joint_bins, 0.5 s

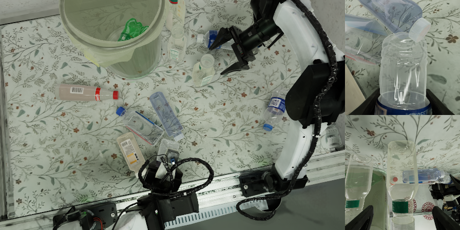R joints -4 132 114 -89 -47 71, 400 -206 131, -14 73 -67, -99 -17 3, 85. L joints -85 94 41 -22 -35 -49, 122 25 36, 60 -17 -78, -46 -87 -16, 59. Camera 149 -9 771, 17 -3 -98, -20 -98 0

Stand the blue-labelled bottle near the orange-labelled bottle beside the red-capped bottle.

128 128 128 128 128 128 231 118 122 139 103 111 136 129
